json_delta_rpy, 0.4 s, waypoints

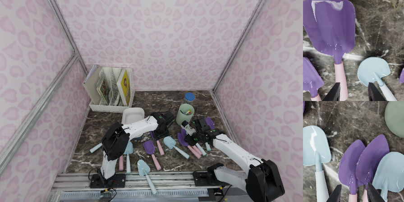R 229 -194 76, 31 31 -90, 60 -80 -6, 33. L 241 -20 78, 6 -15 -99, 28 -95 16, 40. Camera -119 60 894, 64 -2 -77, -2 -100 1

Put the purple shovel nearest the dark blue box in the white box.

{"right": {"position": {"x": -16.9, "y": -41.3, "z": -11.3}, "rotation": {"roll": -6.0, "pitch": 2.6, "yaw": -8.0}, "grip": 0.35}, "left": {"position": {"x": -15.3, "y": 17.9, "z": -13.1}, "rotation": {"roll": 7.8, "pitch": 2.5, "yaw": 0.8}}}
